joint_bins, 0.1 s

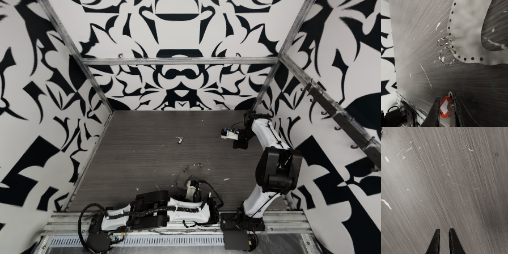R joints -7 104 87 -71 -12 -77, 351 -319 122, 7 19 -98, 94 -35 -1, 13. L joints -85 138 99 -91 -34 -76, 105 13 26, 52 60 -61, -16 -63 -76, 20. Camera -54 -53 802, 63 -1 -78, -1 -100 1

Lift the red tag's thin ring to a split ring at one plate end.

128 128 128 128 128 128 36 128 128 128 129 128 128 53
